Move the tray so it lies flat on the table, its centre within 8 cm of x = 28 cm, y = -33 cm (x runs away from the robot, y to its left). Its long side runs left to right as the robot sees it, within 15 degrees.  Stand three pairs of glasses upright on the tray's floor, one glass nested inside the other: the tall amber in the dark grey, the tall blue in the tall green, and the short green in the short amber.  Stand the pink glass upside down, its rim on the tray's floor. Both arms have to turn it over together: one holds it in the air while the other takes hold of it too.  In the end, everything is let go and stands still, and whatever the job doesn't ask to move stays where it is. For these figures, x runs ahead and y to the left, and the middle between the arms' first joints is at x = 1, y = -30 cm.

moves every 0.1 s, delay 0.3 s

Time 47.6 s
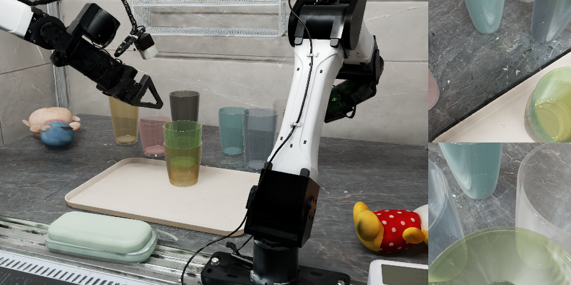C518 R549572512445556561574499567091 L464557495562563547561500420091

L486515535500495500500
L488515533501495499500
L492510523501497499500
L494511518501497499500
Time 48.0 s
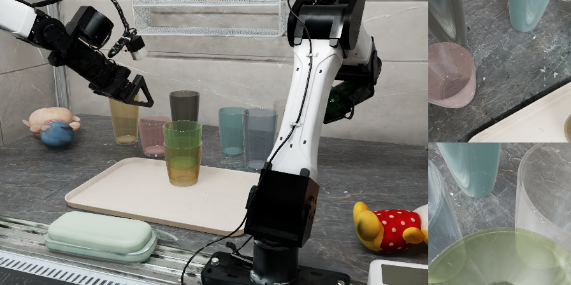C518 R549573512446557562574498567091 L457560507556564552568501426091

L495511515
L494513515500497499500
L493513513
L495510510500498500500
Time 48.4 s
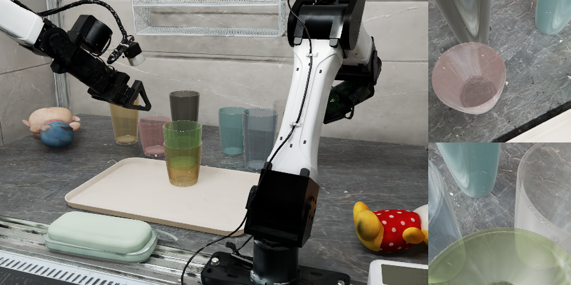C518 R549573512446557562574498567091 L454564515554564555571501430091

L495507509
L495507508500498500500
L495508507
L495509507
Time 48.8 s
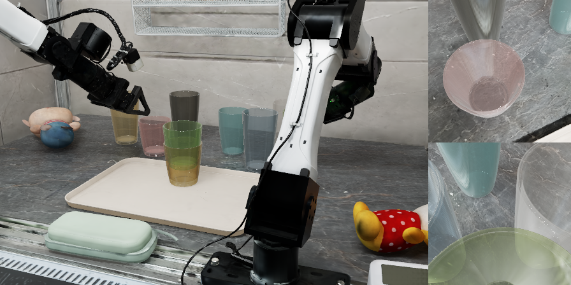C518 R549573512446557562574498567091 L452568519552563557573501432091

L495509507499498500500
L495506505
L497504502
L497503501
